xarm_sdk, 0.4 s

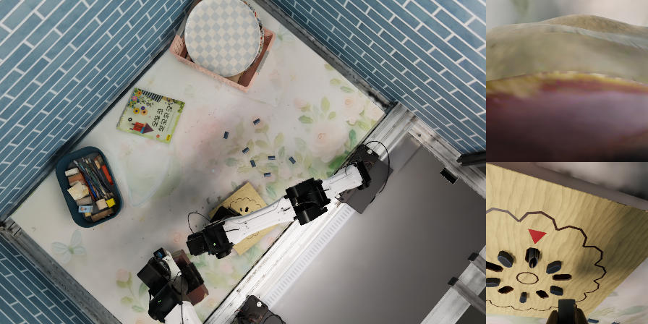R 232 36 68, 4 -28 -96, 100 5 2, 12. L 238 281 99, -1 1 -100, -34 -94 0, 74. Camera 239 -26 1283, 6 -7 -100, -80 -60 0
right.set_servo_cartesian([231.8, 35.9, 67.8, 178.5, 16.3, 92.7])
right.set_gripper_position(105)
left.set_servo_cartesian([237.9, 280.5, 98.9, -179.8, 0.8, -20.0])
left.set_gripper_position(675)

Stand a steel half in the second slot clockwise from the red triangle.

right.set_servo_cartesian([230.2, 35.0, 65.5, 179.1, 16.9, 93.0])
right.set_gripper_position(79)
left.set_servo_cartesian([237.6, 280.5, 98.7, -179.8, 0.9, -19.6])
left.set_gripper_position(308)
